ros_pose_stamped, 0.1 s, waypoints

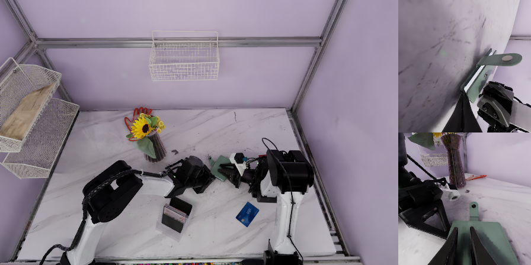R 372 -166 40, 42 89 -15, 90 -44 -8, 18. L 344 -126 14, 41 -65 -64, 41 -50 77, 0. Camera -115 -65 882, 63 -1 -78, -2 -100 0
right_pose: {position: {x: 0.3716, y: -0.1656, z: 0.0404}, orientation: {x: -0.658, y: -0.379, z: -0.534, w: 0.372}}
right_gripper: {position: 0.0181}
left_pose: {position: {x: 0.3443, y: -0.1259, z: 0.0136}, orientation: {x: 0.860, y: 0.285, z: 0.099, w: 0.412}}
left_gripper: {position: 0.0000}

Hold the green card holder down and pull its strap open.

right_pose: {position: {x: 0.3809, y: -0.1699, z: 0.0495}, orientation: {x: -0.651, y: -0.381, z: -0.553, w: 0.354}}
right_gripper: {position: 0.0185}
left_pose: {position: {x: 0.3431, y: -0.1231, z: 0.0115}, orientation: {x: 0.863, y: 0.291, z: 0.103, w: 0.401}}
left_gripper: {position: 0.0005}
